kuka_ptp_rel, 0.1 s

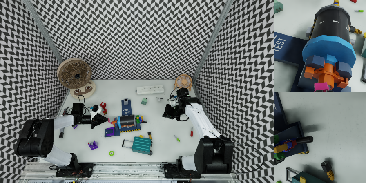R joints 0 78 62 -58 -29 15, 280 -218 159, 21 48 -85, -12 -85 -51, 0. L joints 1 90 35 -10 68 50, 272 156 113, 18 -93 -33, -94 -27 23, 4. Camera -114 -60 871, 64 1 -77, 1 -100 -1

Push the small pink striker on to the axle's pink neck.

R: PTP_REL {A1 -0.33, A2 -1.48, A3 -0.37, A4 -0.29, A5 1.20, A6 -3.77}
L: PTP_REL {A1 -0.08, A2 0.76, A3 -0.75, A4 2.28, A5 1.44, A6 1.10}
L: GRIP(0.0)
